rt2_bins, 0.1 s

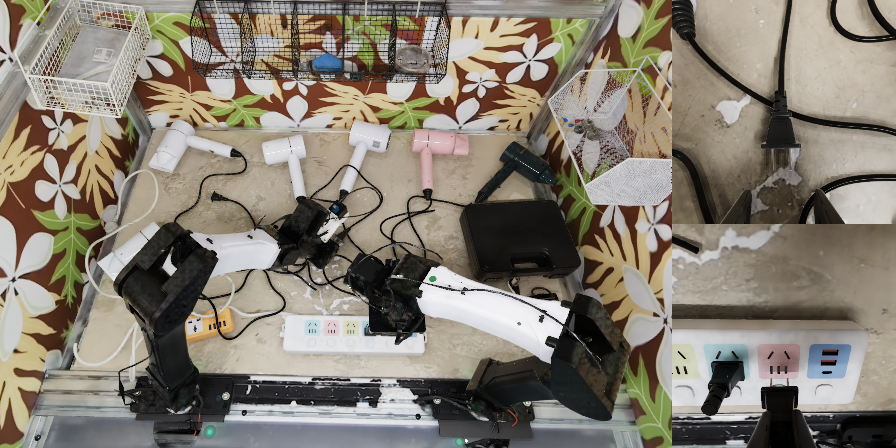R 126 -122 86, 2 -3 -100, 0 -100 3, 14. L 343 15 30, 44 -40 -81, -67 -74 0, 41. Camera -119 -17 898, 52 2 -86, 2 -100 -1

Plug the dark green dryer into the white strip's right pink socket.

0 128 128 127 128 128 128 255 130 126 126 128 128 128 142
